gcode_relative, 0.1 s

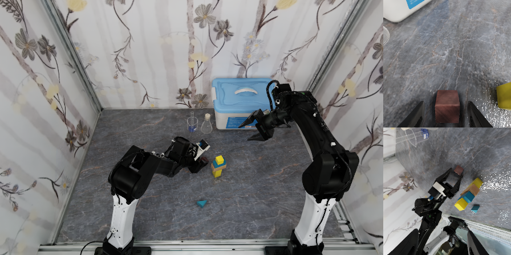R 395 -155 244, 7 69 -72, -55 -58 -60, 58. L 404 7 23, 42 -68 -60, -85 -53 0, 55. Camera -124 61 905, 63 0 -77, 0 -100 0

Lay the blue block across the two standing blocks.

T1 G91 G1 X0.0 Y0.0 Z0.0 A0.0 B0.0 C0.0 S58.7
T2 G91 G1 X-3.0 Y4.4 Z11.2 A0.0 B0.0 C0.0 S55.4
